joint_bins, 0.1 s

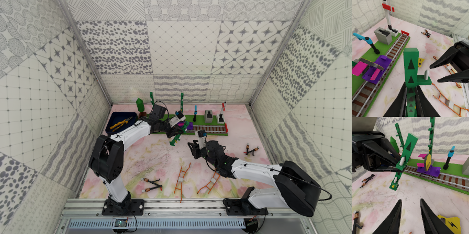R joints 45 75 28 25 8 16, 287 -47 149, 74 55 -38, 51 -83 -22, 38. L joints -26 100 74 -24 39 27, 351 15 176, 17 -79 -58, -94 -31 16, 16. Camera -135 44 878, 64 0 -76, 0 -100 0

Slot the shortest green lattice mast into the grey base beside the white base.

141 142 130 145 150 139 107 128 128 128 127 127 128 0
